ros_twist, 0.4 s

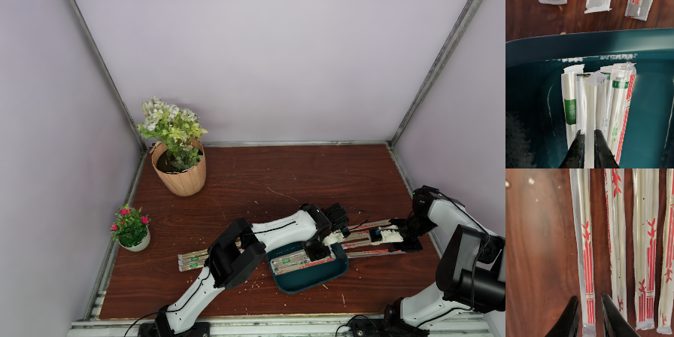R 242 -374 49, -2 18 -98, 100 5 -1, 19. L 234 -124 29, 4 -15 -99, -96 -28 1, 8. Camera -102 75 896, 62 0 -78, -2 -100 -1

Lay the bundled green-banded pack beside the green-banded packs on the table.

right_twist: {linear: {x: 0.000, y: 0.000, z: 0.000}, angular: {x: 0.00, y: 0.00, z: 0.00}}
right_gripper: {position: 0.018}
left_twist: {linear: {x: 0.000, y: 0.002, z: 0.038}, angular: {x: 0.01, y: 0.00, z: 0.00}}
left_gripper: {position: 0.000}
